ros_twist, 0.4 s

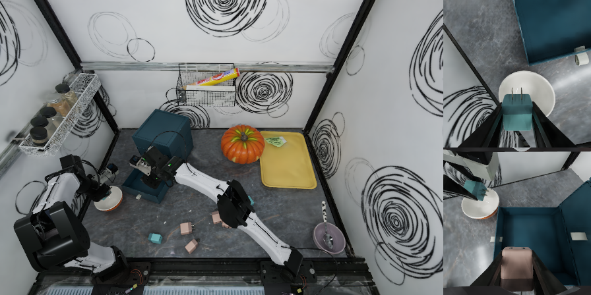R 338 260 126, 24 64 -73, 94 -34 0, 40. L 289 436 103, 32 0 -95, -55 -82 -19, 41. Camera -122 -52 887, 64 -1 -77, -1 -100 1

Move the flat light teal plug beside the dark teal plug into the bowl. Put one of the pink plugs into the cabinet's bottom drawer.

right_twist: {linear: {x: 0.002, y: 0.000, z: 0.002}, angular: {x: -0.01, y: 0.01, z: 0.01}}
right_gripper: {position: 0.000}
left_twist: {linear: {x: 0.003, y: 0.003, z: 0.003}, angular: {x: 0.01, y: -0.01, z: 0.00}}
left_gripper: {position: 0.000}
